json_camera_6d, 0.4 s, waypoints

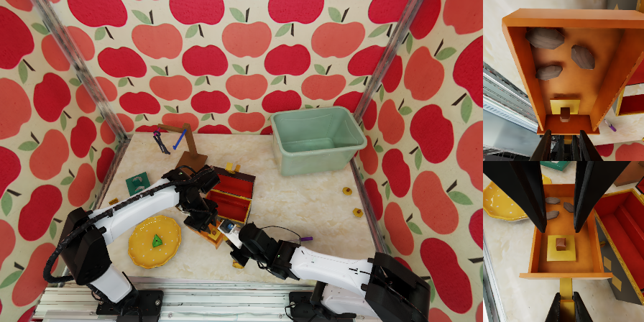R -39 269 779, -64 7 76, 54 -67 51, 14. L -103 222 776, 28 71 65, 52 -68 52, 27. Camera 885, -1 -61 -79
{"right": {"position": [-0.039, 0.269, 0.779], "rotation": [-0.543, -0.741, -0.395, 0.538, -0.668, 0.514], "gripper": 0.014}, "left": {"position": [-0.103, 0.222, 0.776], "rotation": [-0.808, -0.192, 0.556, 0.519, -0.679, 0.520], "gripper": 0.027}}

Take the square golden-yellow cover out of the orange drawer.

{"right": {"position": [-0.039, 0.270, 0.779], "rotation": [-0.544, -0.741, -0.393, 0.537, -0.668, 0.515], "gripper": 0.000}, "left": {"position": [-0.095, 0.236, 0.794], "rotation": [-0.810, -0.184, 0.556, 0.515, -0.676, 0.527], "gripper": 0.029}}
